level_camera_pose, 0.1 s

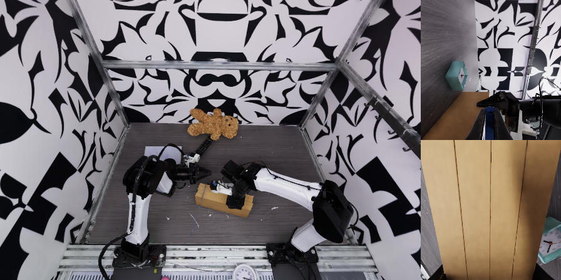R 118 801 324, -16 99 3, 25 1 97, 65. L 12 780 444, 100 0 6, 0 -100 0, 11. Camera 885, 2 77 64, 100 -3 0
R529700331484599503525501597065 L503695361600500506500400500011

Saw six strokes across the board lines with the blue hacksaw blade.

R529701331485599503526501597050 L504696368600501507501400496000
